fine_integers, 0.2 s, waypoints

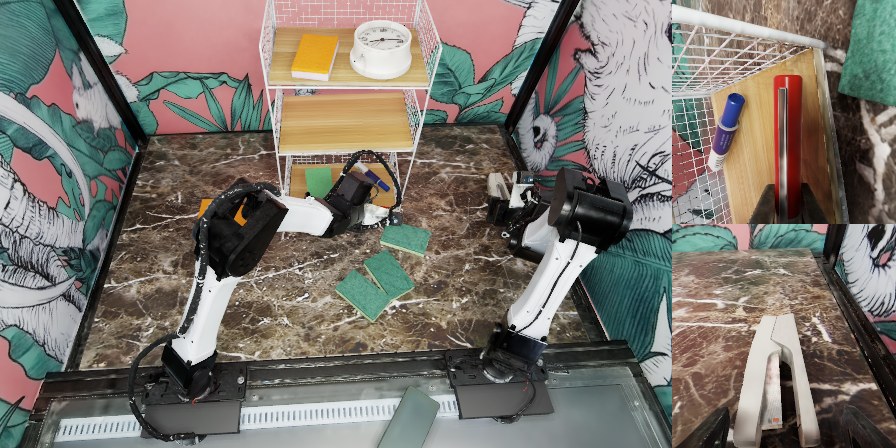R 420 -454 28, 90 -9 -42, -10 -99 0, 72. L 410 -75 38, 63 -40 -66, -66 17 -73, 15. Camera -190 38 838, 57 -4 -82, -6 -100 0
42041,-45372,2796,25918,-1310,16662,7249,41036,-7528,3760,-14925,21378,-10863,1480

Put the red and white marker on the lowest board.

42664,-45009,1596,25983,-1233,16701,7246,43020,-7847,3960,-15090,21261,-11221,0
